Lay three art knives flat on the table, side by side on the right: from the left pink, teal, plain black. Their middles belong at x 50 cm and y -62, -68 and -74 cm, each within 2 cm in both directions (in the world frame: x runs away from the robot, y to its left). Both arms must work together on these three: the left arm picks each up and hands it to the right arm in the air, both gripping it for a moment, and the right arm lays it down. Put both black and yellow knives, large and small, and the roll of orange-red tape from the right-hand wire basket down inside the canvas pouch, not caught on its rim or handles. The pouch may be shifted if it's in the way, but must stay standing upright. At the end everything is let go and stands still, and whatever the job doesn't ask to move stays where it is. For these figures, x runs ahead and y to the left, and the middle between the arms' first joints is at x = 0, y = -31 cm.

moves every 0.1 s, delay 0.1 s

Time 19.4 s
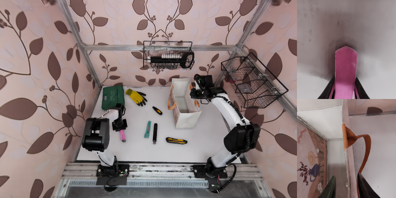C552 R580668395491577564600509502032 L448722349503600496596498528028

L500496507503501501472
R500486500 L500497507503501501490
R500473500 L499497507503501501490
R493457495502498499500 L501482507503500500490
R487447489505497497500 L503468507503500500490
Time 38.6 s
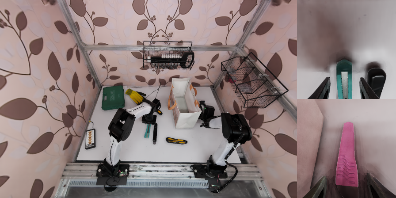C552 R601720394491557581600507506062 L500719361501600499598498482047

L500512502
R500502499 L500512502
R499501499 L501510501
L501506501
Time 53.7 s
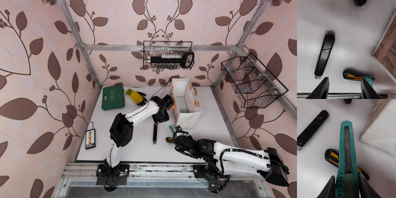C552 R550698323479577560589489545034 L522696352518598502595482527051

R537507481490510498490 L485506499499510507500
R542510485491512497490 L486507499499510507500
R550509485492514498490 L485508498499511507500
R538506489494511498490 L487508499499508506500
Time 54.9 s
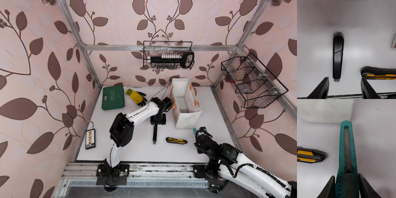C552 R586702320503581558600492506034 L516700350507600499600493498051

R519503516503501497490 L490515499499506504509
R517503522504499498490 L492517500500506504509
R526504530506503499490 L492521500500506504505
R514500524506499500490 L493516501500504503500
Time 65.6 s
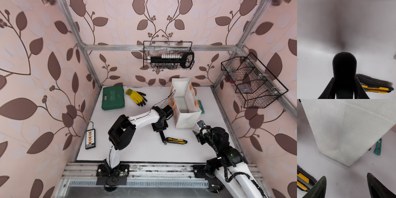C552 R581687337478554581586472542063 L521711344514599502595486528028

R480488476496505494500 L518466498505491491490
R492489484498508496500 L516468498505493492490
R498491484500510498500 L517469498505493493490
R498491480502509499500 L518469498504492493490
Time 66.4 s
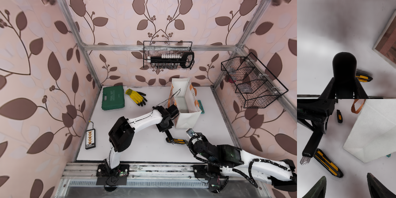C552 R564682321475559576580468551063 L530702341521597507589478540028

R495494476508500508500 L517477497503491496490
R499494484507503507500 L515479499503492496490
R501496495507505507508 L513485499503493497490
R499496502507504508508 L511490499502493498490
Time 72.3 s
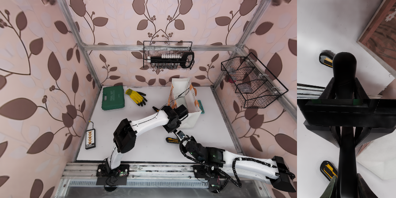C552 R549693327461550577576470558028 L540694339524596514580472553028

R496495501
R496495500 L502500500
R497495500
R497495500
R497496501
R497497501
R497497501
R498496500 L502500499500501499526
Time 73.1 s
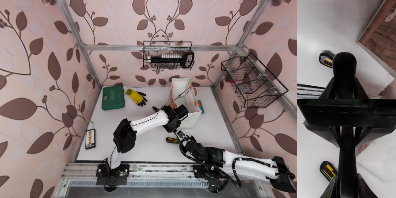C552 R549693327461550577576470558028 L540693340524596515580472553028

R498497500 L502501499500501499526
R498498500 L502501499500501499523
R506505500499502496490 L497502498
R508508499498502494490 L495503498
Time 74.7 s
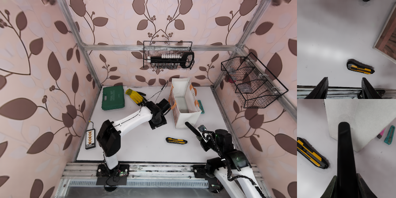C552 R581691325469569565578480559027 L516689343522597511592476531053

R524510483485491500490 L466504500500511507500
R512506486490490502490 L471504499499508506500
R508506491493490503490 L472503499499509506500
R510506496496494504490 L470503500499510506500
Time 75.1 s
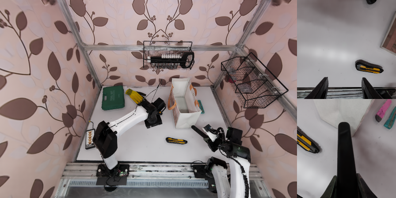C552 R592694324475578558581484557028 L509690344520597510595478523053

R523506502496502504490 L465504500499510506500
R516505502497502504490 L471503499499508505500
R513504510502502504490 L472503498499509505500
R516503518506504504490 L472503498499510505500
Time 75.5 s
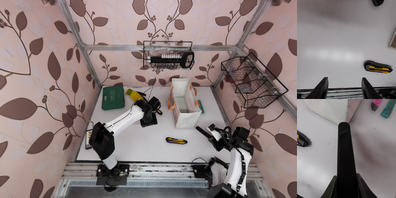C552 R601697325479581554584487553028 L502690345518598509597481516053

R523505525508507504490 L466504498499510506500
R516507519506506505490 L472503497499508505500
R511510524508505506490 L473503497499508505500
R509511530511506507490 L472503498499509505500
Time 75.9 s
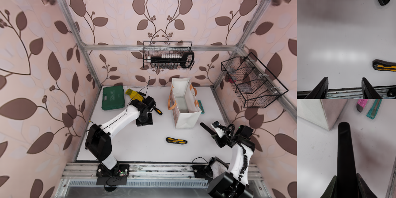C552 R610698331484578560587483546028 L495690345516598509598483508053

R511513537513507508490 L466504499498510506500
R508510529510505508490 L472504498498508506500
R506508533512504508490 L473503497498509506500
R505507537514504507490 L471504497498510506500
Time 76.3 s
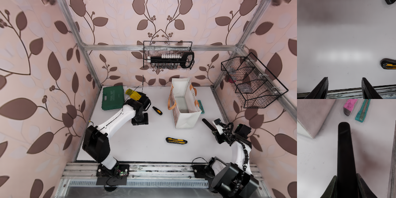C552 R615702340487573568591481537028 L488690346514599508599486501053

R505510543516504507490 L465504498499510506500
R503508533513503507490 L471503497499508505500
R505503535513504506490 L472503497499509506500
R506500539514504506490 L472503497499510506500
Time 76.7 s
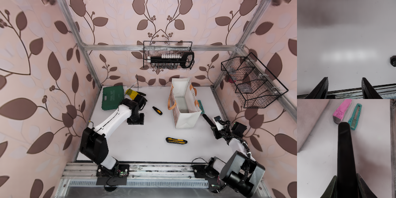C552 R618706351489565575593481531028 L481690347512599508599488493053

R506505544514504507490 L466505498498510507500
R504505532510504506490 L471504497498508506500
R506501533509506506490 L474503497498508506500
R509497537509507506490 L474503496498508505500
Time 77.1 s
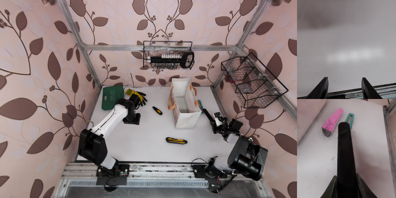C552 R621708362489557582595483525028 L474690348510599508599491486053

R511501543507509507490 L471504496498508505500
R511498534506508506490 L476504495498507505500
R512493535505509506490 L478503495498507505500
R513492538504510507490 L479503496498507505500
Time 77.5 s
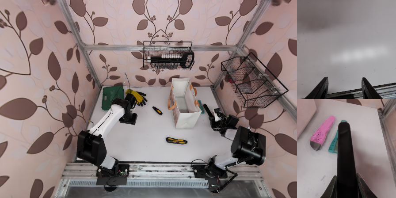C552 R624709374492552585598487517028 L468690348508599508597494479053

R513497544502511509490 L475504496498507505500
R509501532500509508490 L479504496498505505500
R509510528499509508490 L485503495498504504500
R508515527499508508490 L491503495498503503500
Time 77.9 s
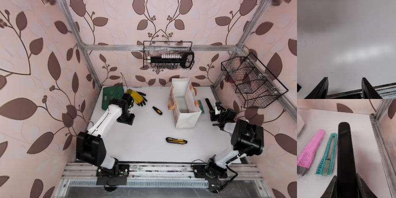C552 R627707386496549587599492509028 L464690349506600508597496474053

R508519530498508508490 L492503494498501502500
R507517526499507508490 L492503494498500502500
R504515518500505505490 L492502495498500502500
R503515511500504504490 L494502496
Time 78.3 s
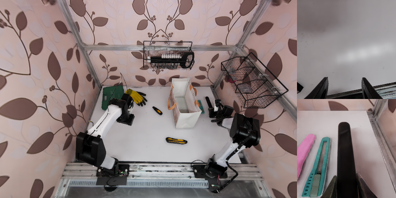C552 R630712394499551586600498502028 L463691348506600507596497473053

R500517506500502503490 L496502497
R499516505 L498501498
R499513505
R499511505
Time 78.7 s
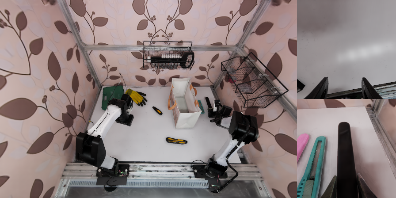C552 R631717396500551586600500500027 L462691347504600506596498472053

R499510505
R498511505
R498510504
R497508503
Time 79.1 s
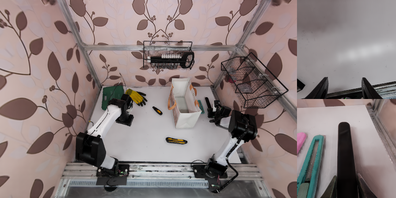C552 R631719397500551586600500499027 L461691347504600506596498472053

R498505502
R498504502
R498505501
R497505501
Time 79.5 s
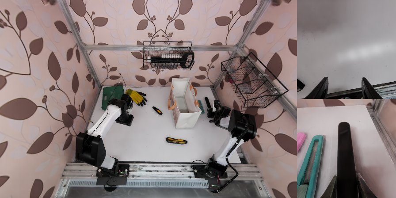C552 R631719398501550587600500499027 L461691347504600506596498472053

R497505500
R498504500
hold
hold
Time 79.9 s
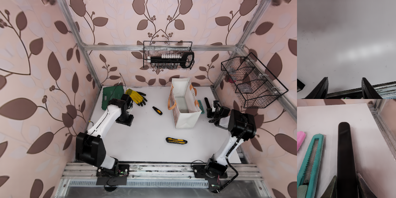C552 R630721398500551586600501500027 L461691347504600506596498472053

hold
hold
R500500499500500500530
R500500500500500500530
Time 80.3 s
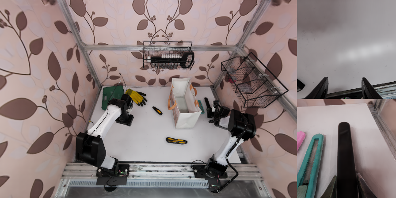C552 R631721398500550586600501499030 L461691347504600506596498472053

R499500499500500500526
R499502499
R499502498
R499503498
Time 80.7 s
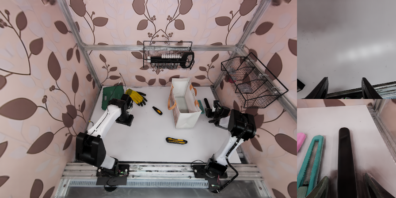C552 R631720398500550587600501499056 L461691347504600506596498472053

R499502498
R499502498
R499489498
R499476498
R494458501501502499500
R490440506505504497500
R478435512510508494500
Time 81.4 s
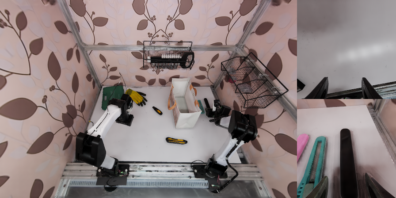C552 R629715398500550586600501499056 L462691347504600506596498472053

R471441515513513492500
R473442510510516492500
R482438505507519492500
R496427499503521492492
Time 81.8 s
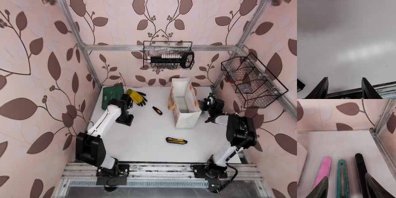C552 R616698403507541591600494495056 L462691347504600506596498472053

R502418498501521493492
R504420494498519494491
R504431489494517496500
R506445485490515497495
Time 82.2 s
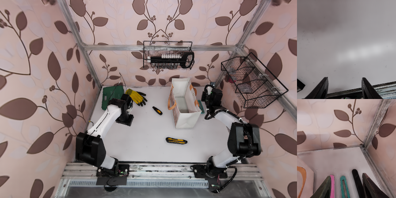C552 R611670406523533592597489480046 L462691347504600506596498472053

R507452483489512498500
R509455481490509500500
R509454480492506501500
R510452479495502502500
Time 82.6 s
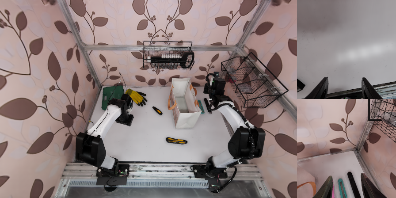C552 R611653406531538587595487472043 L462691347504600506596498472053

R510452479496500503500
R511456480498497505500
R512458481499495506500
R512463482499493507500
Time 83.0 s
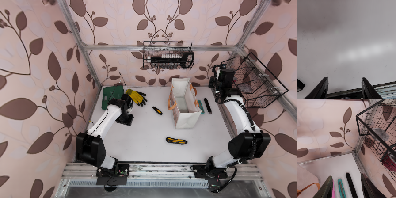C552 R614637403529539587596489473043 L462691347504600506596498472053

R509466483499491507500
R508469486500490507495
R509473488499490507495
R518477492499489508494
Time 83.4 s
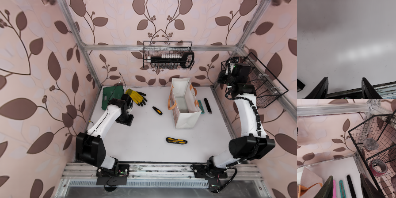C552 R619622399520537591598498480038 L462691347504600506596498472053

R527478494498488508500
R535488497498490506490
R533497498497491504491
R525506499496491503495
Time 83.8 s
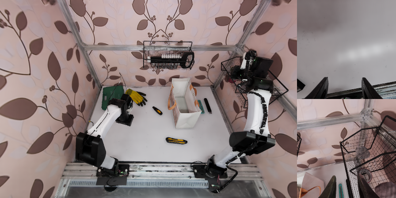C552 R630615399513536592599504484029 L462691347504600506596498472053

R520506500497492502500
R511503499498494501500
R509501498499495500494
R508499497499496499494
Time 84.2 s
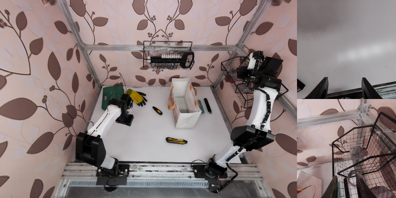C552 R638617401508538592599507488025 L462691347504600506596498472053

R512499498
R513501498
R511503498
R510503498
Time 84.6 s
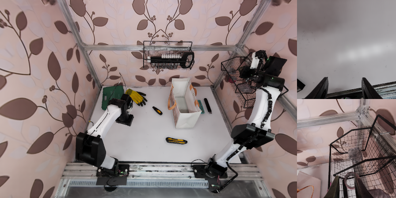C552 R641616401507538592599507490021 L462691347504600506596498472053

R510501497
R510501497
R508501497
R505501497
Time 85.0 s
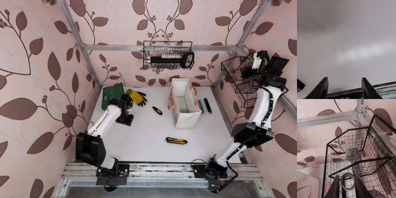C552 R644617401506538592599507490021 L462691347504600506596498472053

R503500497
R503500496
R503500496
R503500496
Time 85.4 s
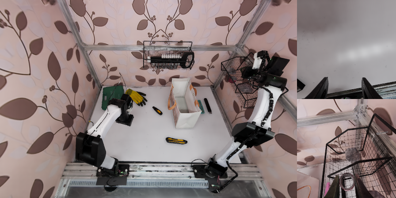C552 R645617401506539592599507491021 L462691347504600506596498472053

R502500497
hold
hold
hold
